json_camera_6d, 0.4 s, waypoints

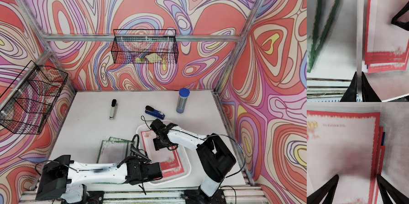R 71 254 891, 4 46 89, 97 -24 8, 87. L -44 362 758, 11 37 92, 94 -33 2, 9. Camera 883, 0 -64 -77
{"right": {"position": [0.071, 0.254, 0.891], "rotation": [-0.254, -0.856, 0.451, 0.966, -0.244, 0.082], "gripper": 0.087}, "left": {"position": [-0.044, 0.362, 0.758], "rotation": [-0.315, -0.868, 0.385, 0.942, -0.335, 0.017], "gripper": 0.009}}

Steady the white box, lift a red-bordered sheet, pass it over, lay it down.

{"right": {"position": [0.063, 0.267, 0.892], "rotation": [-0.241, -0.839, 0.487, 0.969, -0.183, 0.164], "gripper": 0.088}, "left": {"position": [-0.044, 0.362, 0.758], "rotation": [-0.315, -0.868, 0.385, 0.942, -0.335, 0.017], "gripper": 0.000}}
